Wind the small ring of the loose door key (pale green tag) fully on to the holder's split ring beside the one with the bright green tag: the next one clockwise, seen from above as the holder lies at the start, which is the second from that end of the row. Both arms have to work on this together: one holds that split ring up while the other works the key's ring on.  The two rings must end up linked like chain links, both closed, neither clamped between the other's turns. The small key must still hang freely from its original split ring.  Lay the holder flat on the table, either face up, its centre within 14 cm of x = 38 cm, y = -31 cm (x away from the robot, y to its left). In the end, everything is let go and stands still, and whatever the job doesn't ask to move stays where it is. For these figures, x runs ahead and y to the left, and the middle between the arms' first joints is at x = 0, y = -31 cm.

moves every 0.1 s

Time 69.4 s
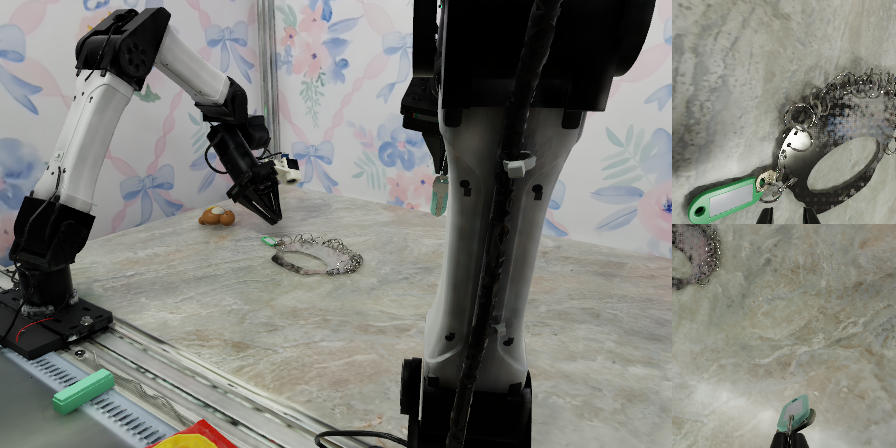C518 R525533404499588547594517471002 L467578493553579469556440443013

L503515492497498501500
L504515491497499501500
L504514492
L505514492
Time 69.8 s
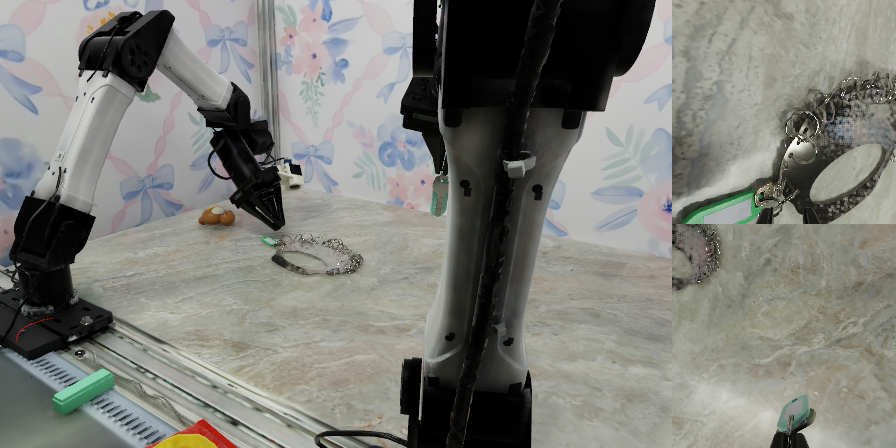C518 R525533404499588547594517471002 L468580492553579469556440443013

L502512493
L501509493
L499507494
L499507494
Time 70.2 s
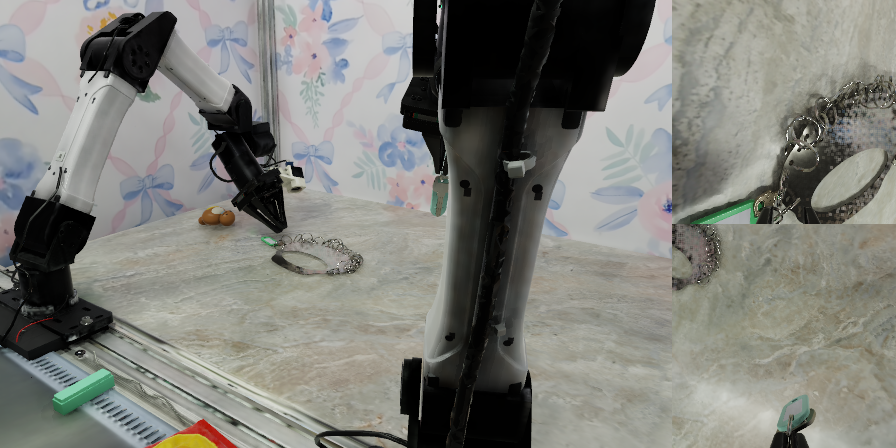C518 R525533404499588547594517471002 L469581492553579469556440443013

L499507494
L499507494
L499506495
L500504496
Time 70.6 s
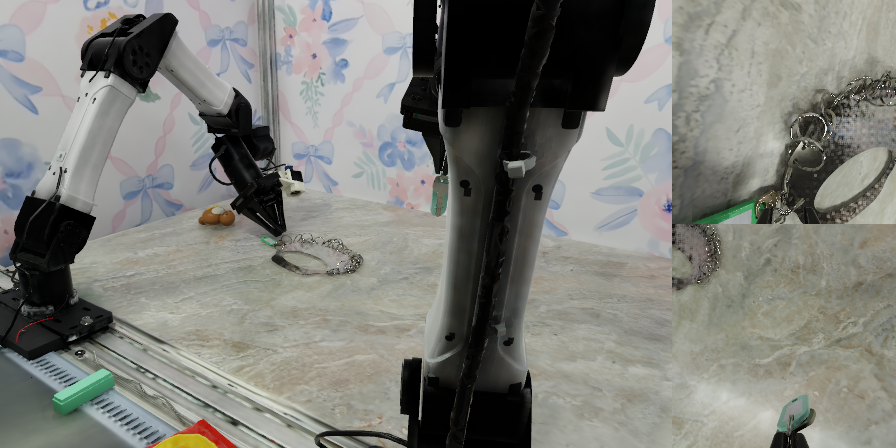C518 R525533404499588547594517471002 L469583490552579468557440444013

L500501498
hold
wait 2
L501501499502502498500
L502502499503504498500
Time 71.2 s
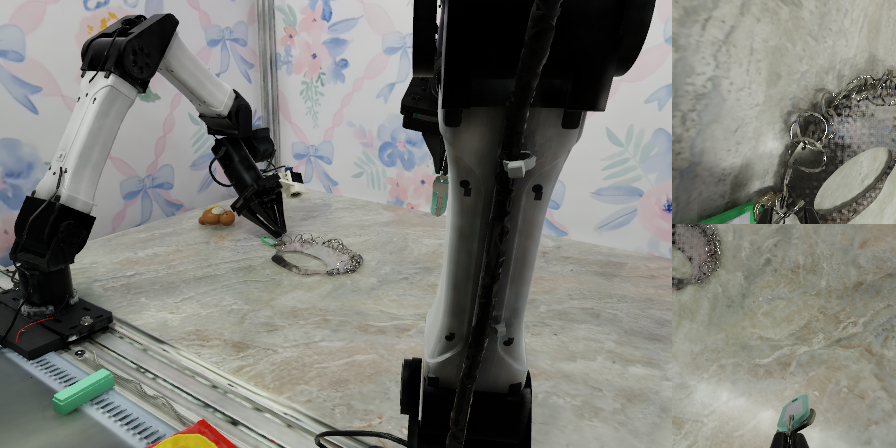C518 R525533404499588547594517471002 L469584490553579467557439445013

L502503499504505497500
L503503499506507497500
L503504499505506497500
L503504499503505498500
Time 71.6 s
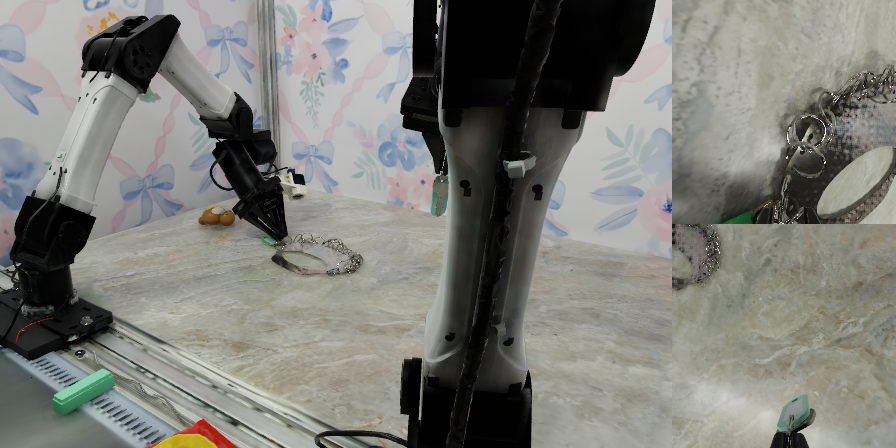C518 R525533404499588547594517471002 L470585489553578467553440441013

L503503500503503499495
L502504500502502499495
L501502501
hold
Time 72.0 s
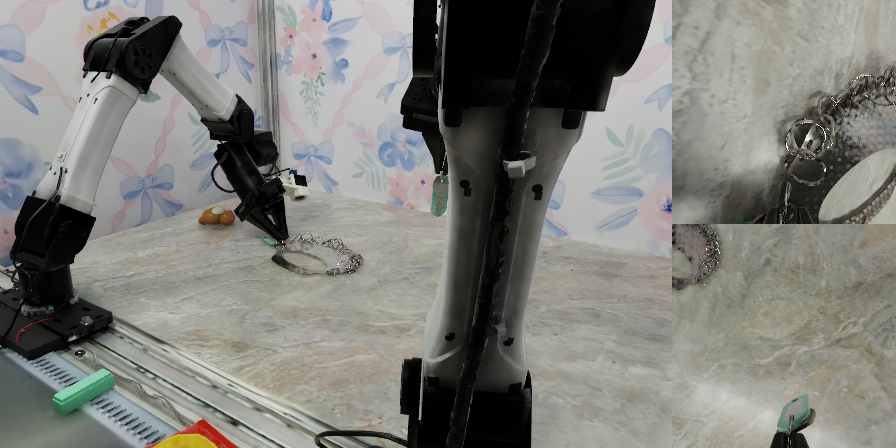C518 R525533404499588547594517471002 L470585489553578468552440440007

hold
hold
L500502500
L501502499
L501502499
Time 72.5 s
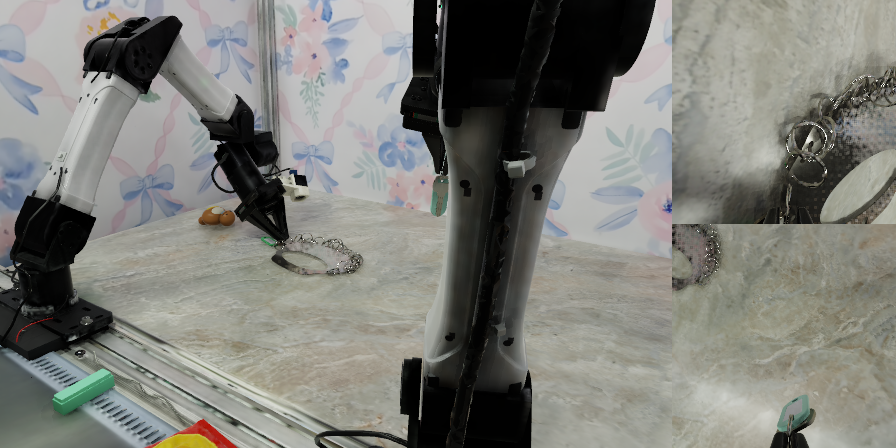C518 R525533404499588547594517471002 L470586489553578468552440439007

L501502499
hold
hold
L500501499500501500493
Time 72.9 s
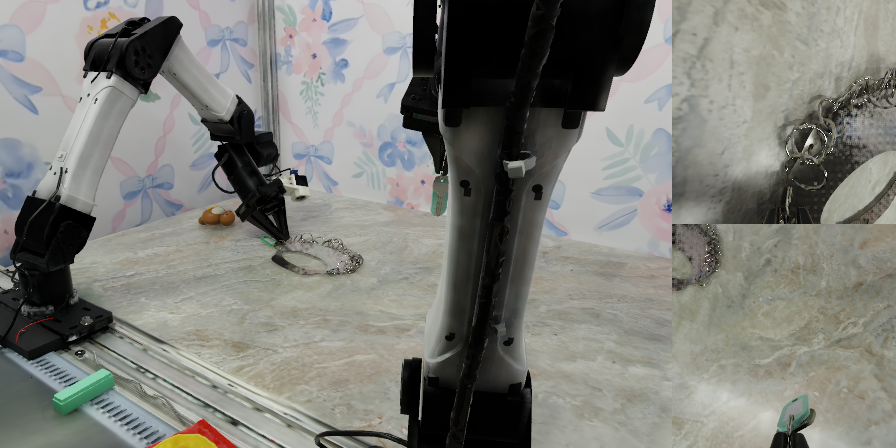C518 R525533404499588548594517471002 L471586489553578468551440438005

L500501499500501500493
hold
hold
hold
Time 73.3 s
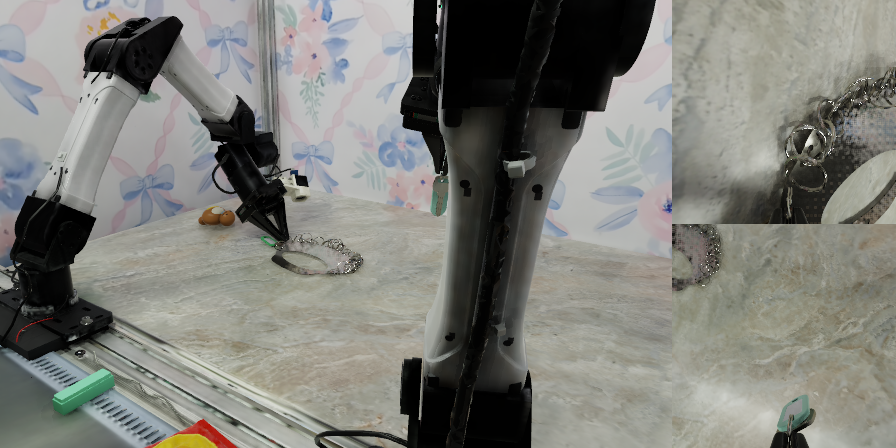C518 R525533404499588548594517471002 L471586489553578468551440438002

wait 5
L500485499
L502469498
L507456494505502497498
L513444494512505493498
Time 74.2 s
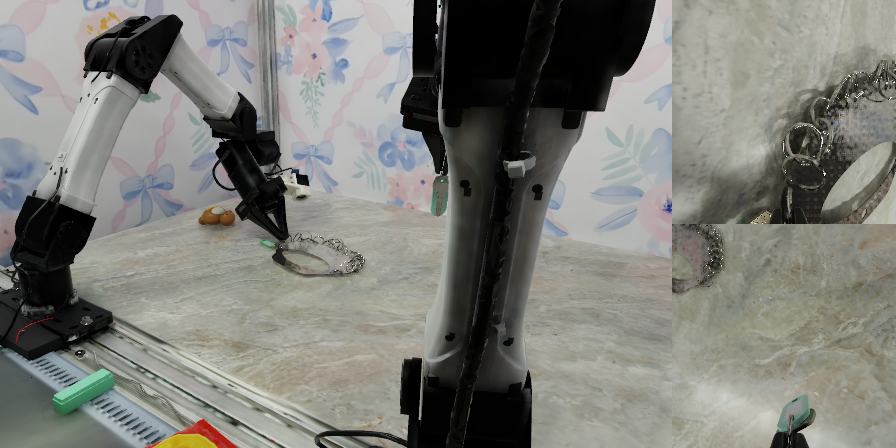C518 R525533404499588548594517471002 L471583487552578466550439438002

L515438490517507489498
L514439486519509487498
L512448481519510487498
L512455480519511487498
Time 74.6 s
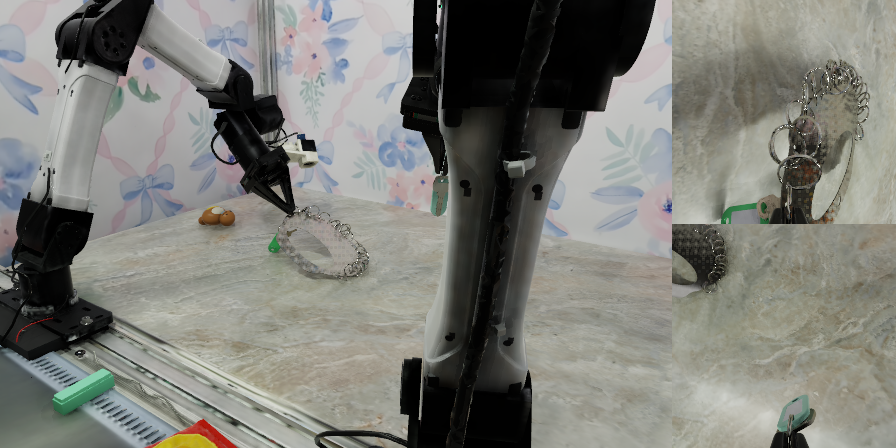C518 R525533404499588548594517471002 L475568480556578471538445426002

L515457478520511486498
L517455478521511484498
L519452478521510483498
L520450480521508481498
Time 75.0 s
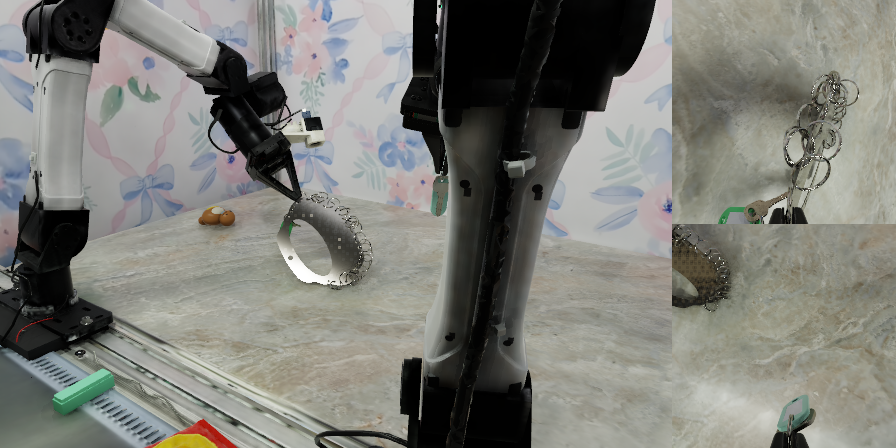C518 R525533404499588548594517471002 L479559470561575475522453414002

L521450481521507480498
L522451480520505479498
L523451479519504478498
L524451479518503478498
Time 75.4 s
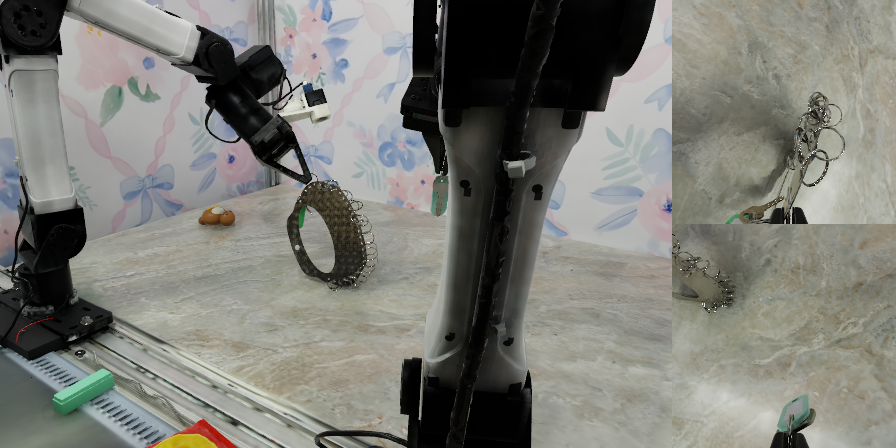C518 R525533404499588548594517471002 L485549459570568478506464407002

L525454478516503477498
L525456477515503476498
L520464488512501481498
L520466486511501480498
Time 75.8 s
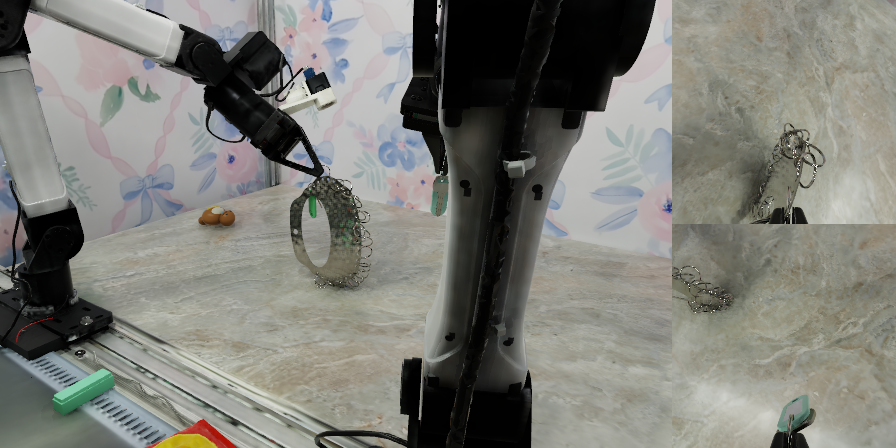C518 R525533404499588548594517471002 L490544449577560478494472404002

L522467481511502479498
L517469486510501481498
L517467479510502480498
L518466478510501478498
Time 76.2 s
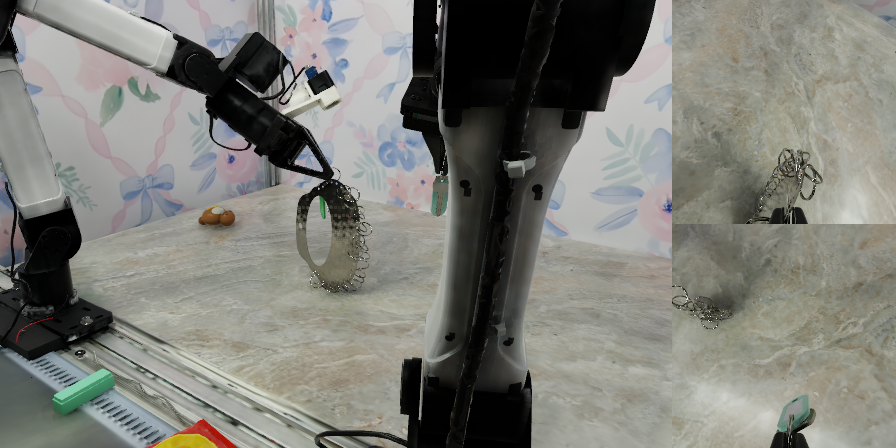C518 R525533404499588548594517471002 L493544440580554476486478404002

L515466485509500479498
L516464480509501477498
L517461478508500475498
L514461485507499477498
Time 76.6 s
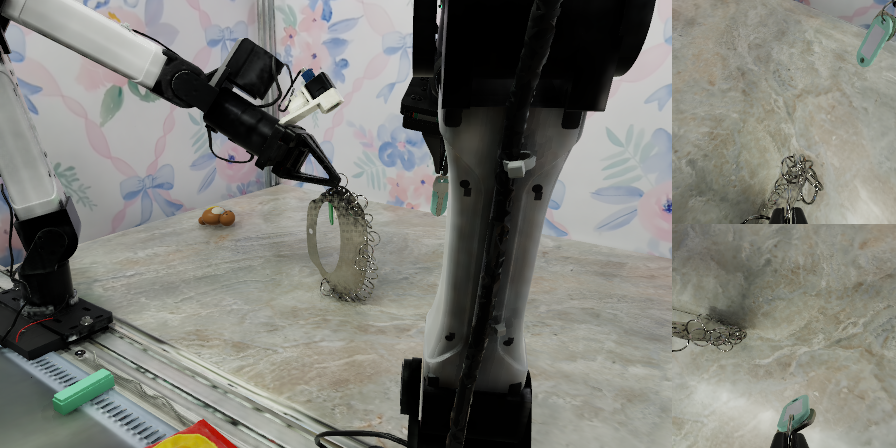C518 R525533404499588548594517471002 L496544430584547473478484404002

L512460481506499476498
L512458484506498475498
L510458483505498475498
L510458489504498478498
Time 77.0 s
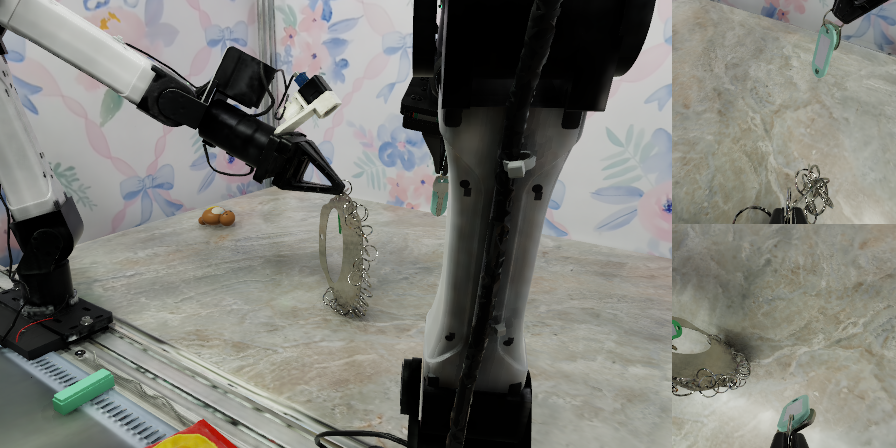C518 R525533404499588548594517471002 L497544421587540470472489405002

L509458495503497479498
L507458496502496479498
L506460494502497480498
L505459494502497480498
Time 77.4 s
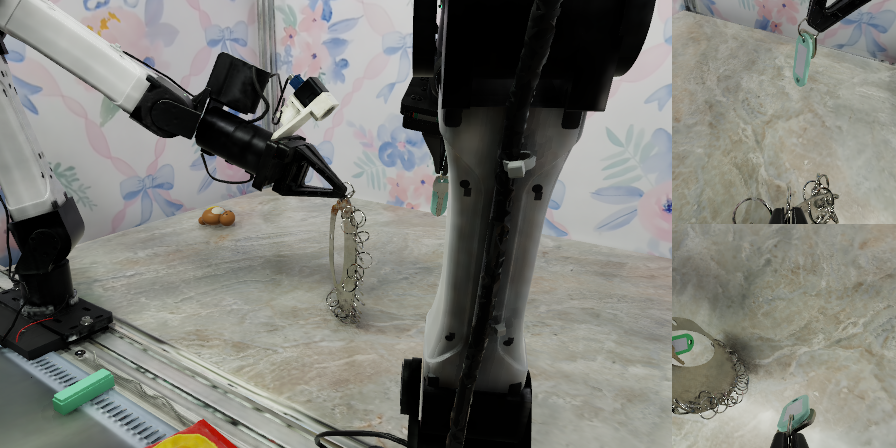C518 R525533404499588548594517471002 L498544417588536470471492405002

L506458497501497480498
L505458498501496481498
L505459498501497481498
L505459497501497481498
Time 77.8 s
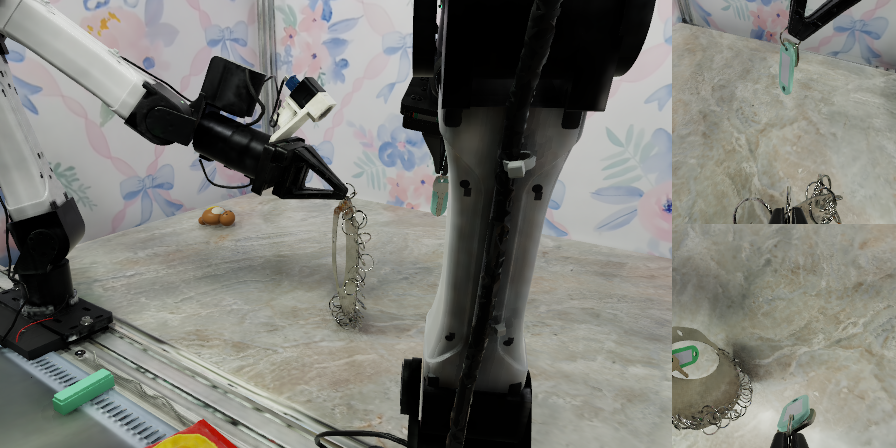C518 R525533404499588548594517471002 L498543414589532469469494405002

L504459500500496482498
L504460502500496483498
L504460505500496484498
L504460506500496485498
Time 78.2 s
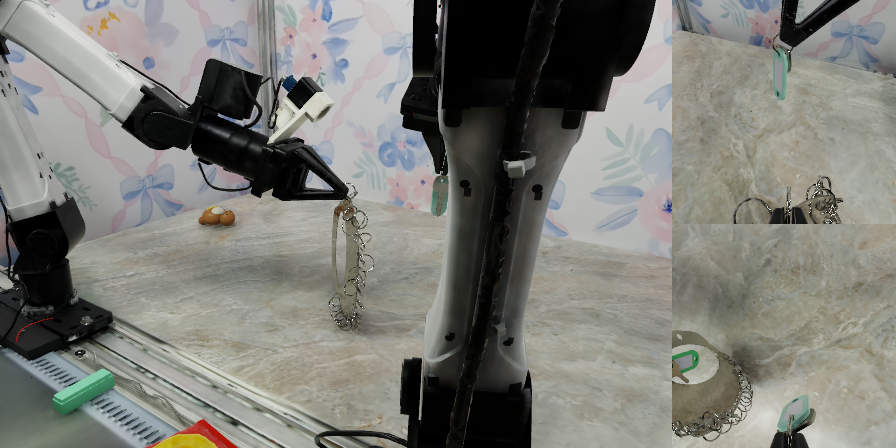C518 R525533404499588548594517471002 L498543413590530469469495405002

L504461506500496485498
L504461506500496486498
L504465505500497487498
L504473503500498490498
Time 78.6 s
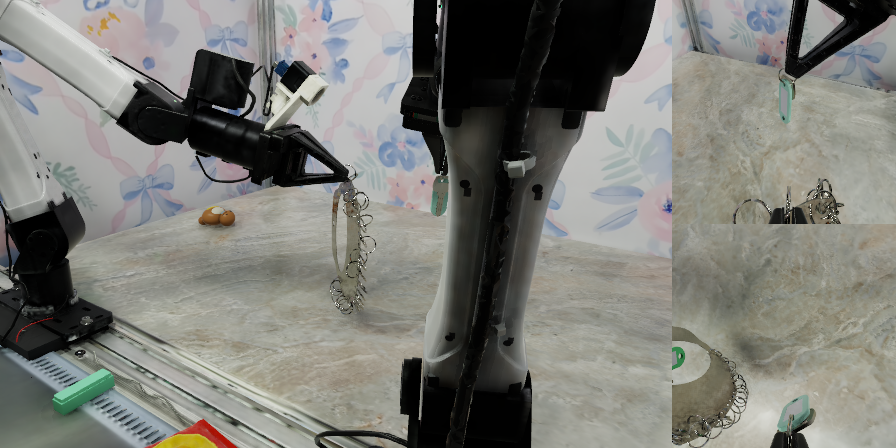C518 R525533404499588548594517471002 L498536414593523471471497404002

L504483502500499493498
L503490502500499496498
L502493501
L501496500
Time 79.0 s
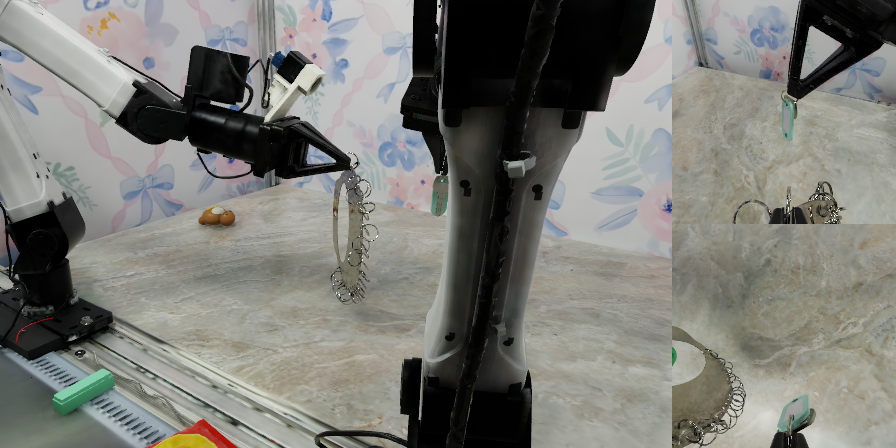C518 R525533404499588548594517471002 L499534414594519472472498404002

L501498500
hold
L501498500
hold
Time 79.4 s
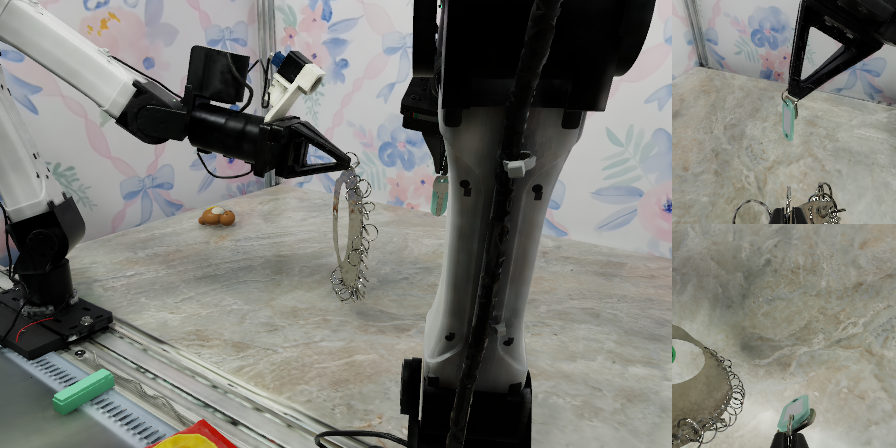C518 R525533404499588548594517471002 L499533414594519472472498404002

hold
hold
hold
hold
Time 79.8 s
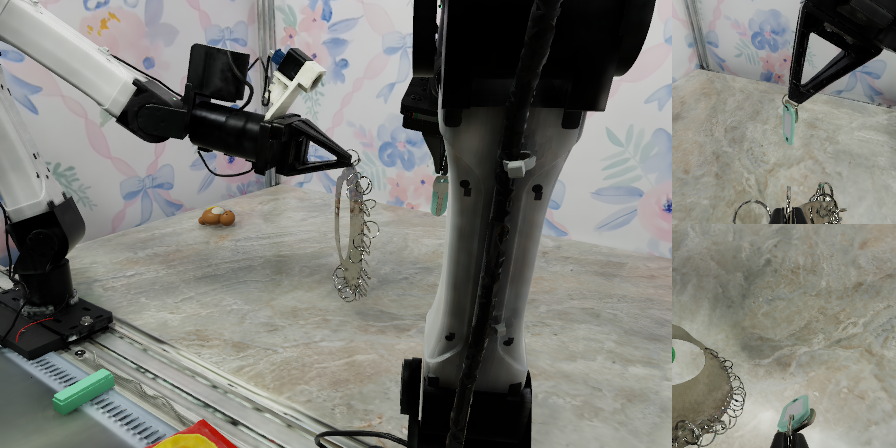C518 R525533404499588548594517471002 L499533414594518472472499404002

hold
hold
hold
hold
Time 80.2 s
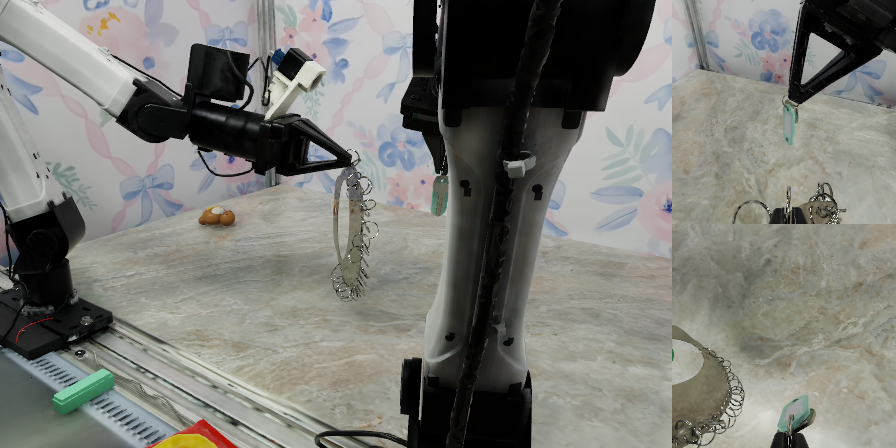C518 R525533404499588548594517471002 L499533414594518472472499404002

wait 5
R499500500 L500502500493499502498
R498500501 L500502500486499504498
R496500502 L500502499480498506498
R494500503 L500502499476498506498
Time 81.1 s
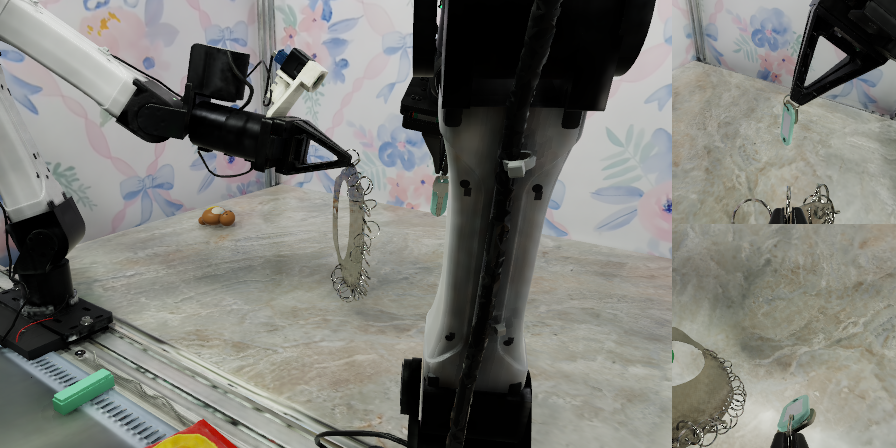C518 R525533404499588547594517471002 L499533414594518472474489404002

R490500504 L500502498474498507498
R488499506 L500502498473498507499
R487498507502501499498 L500503498473498507499
R487498509 L500504499473498507499
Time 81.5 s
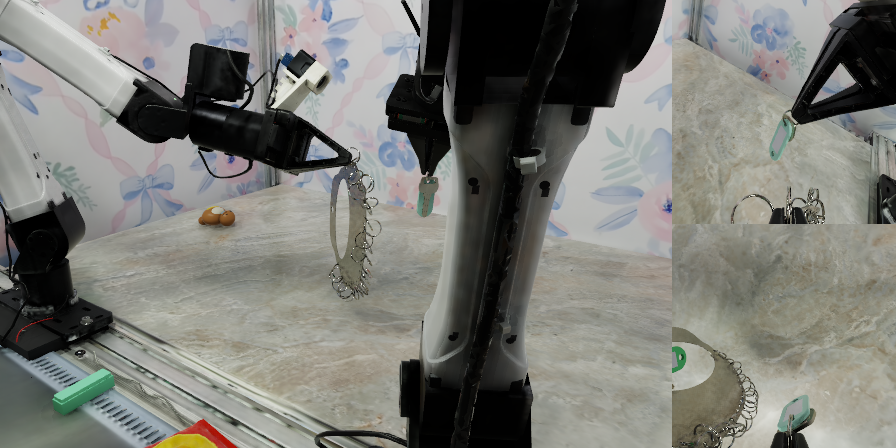C518 R521534405498588547594517472002 L499532414594517471479462410002

R486498509502502498498 L500504499472498507499
R486499509502502499498 L499505499472498507498
R486498510502502499498 L499506499472498507499
R487497510502502499498 L498508498473498507498
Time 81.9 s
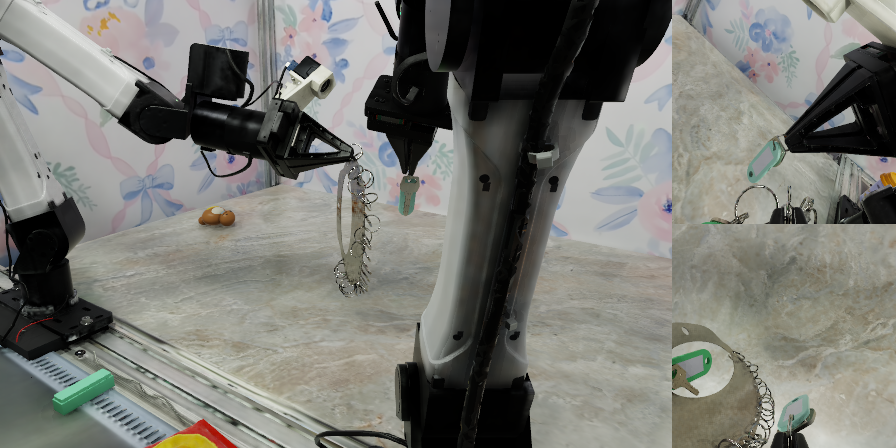C518 R515534407498588548595517472002 L500531414595514471485439422002

R487497510502502499498 L498510499473498508499
R488498509502502499498 L497512499474499508499
R492498506502503499498 L497512498480500507499
R493498506502502498498 L497512499481500506498
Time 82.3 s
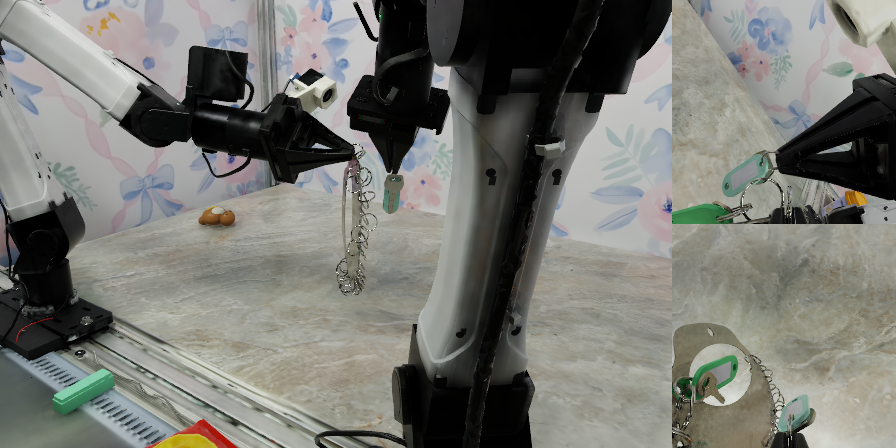C518 R511534409498588548594517472002 L500530414595513470491423437002

R494497506502502498498 L497512498482500506499
R493497507502502499498 L497512498482499506499
R494498506 L497512499480499507499
R494498506 L497512499477499507499
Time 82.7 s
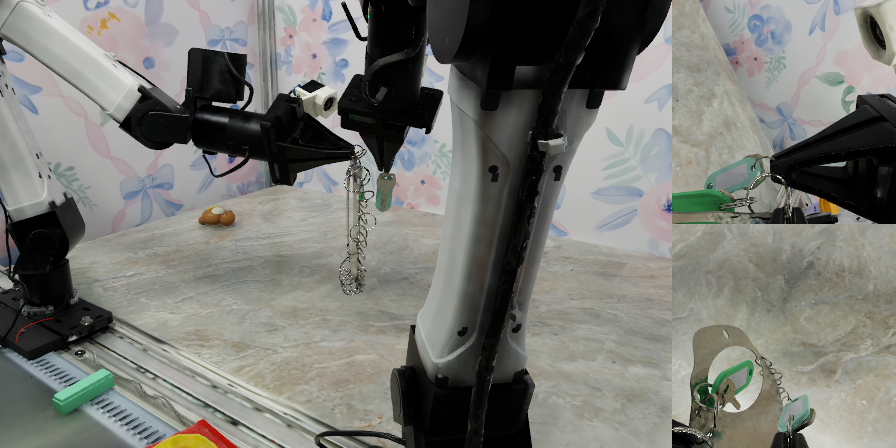C518 R509534410499587549594517471002 L500530414595511470495413451002

R496498505 L497512499482499506499
R496498504 L497513499481499506499
R497498504 L497512499479499507499
R498498503 L497512499483499506499
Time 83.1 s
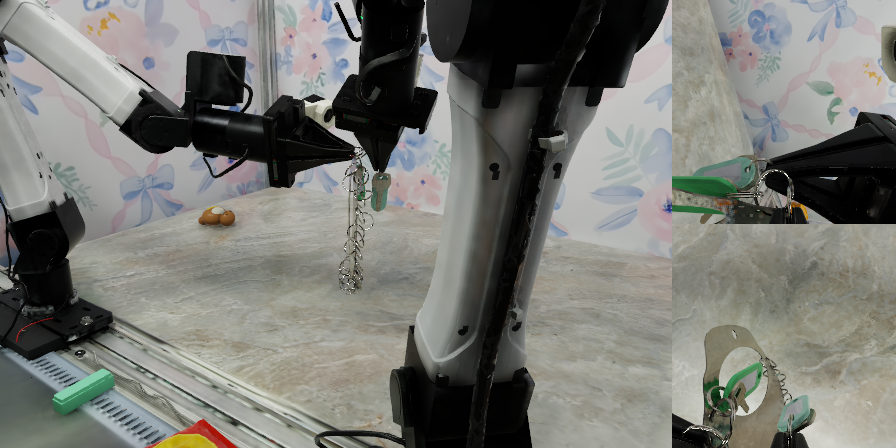C518 R508534411499587549594517471002 L500530414595510470500405468002

R499498503 L497512499489500504499
R500498502 L497512498494500503499
R500498502 L497512498497501502499
R500498502 L497513499
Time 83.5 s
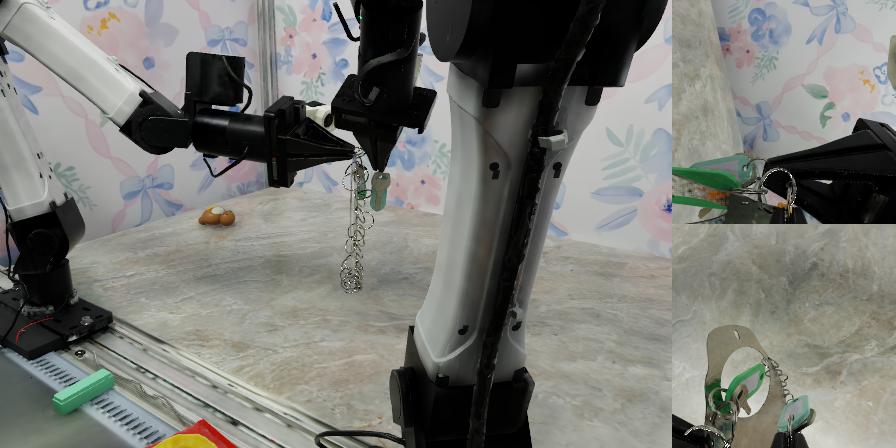C518 R508534411500587549594517470002 L500530414595509470502403474002

R500498502 L497512499
R500498501 L497511499
L498505499
hold
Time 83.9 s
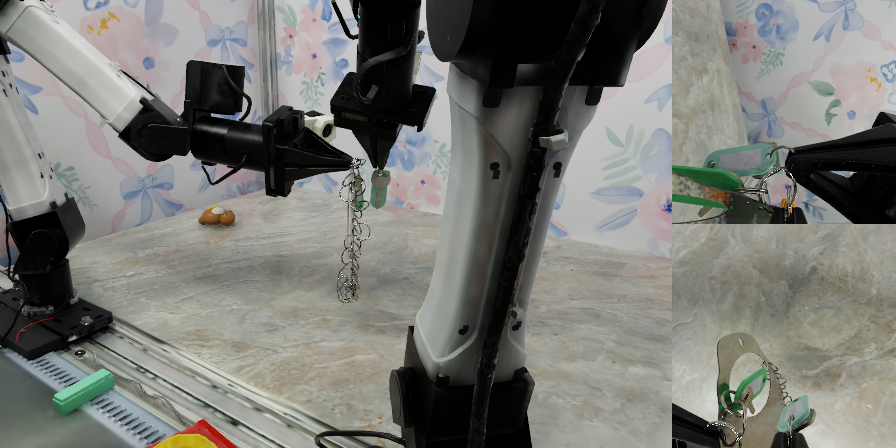C518 R508533412500587550594517470002 L499533413595511469503403475002

hold
hold
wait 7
R499496495
R498492491
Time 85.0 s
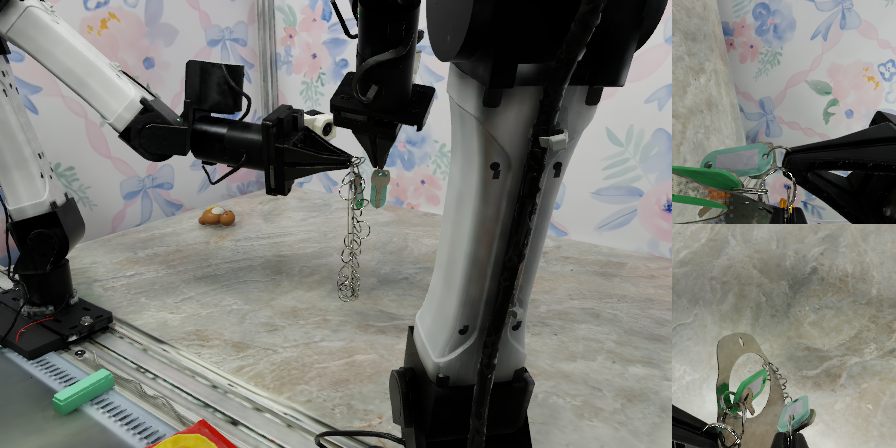C518 R507533412500586550594517471002 L499533413594510469502403475002

R498489486
R499487481
R501489483
R503492486
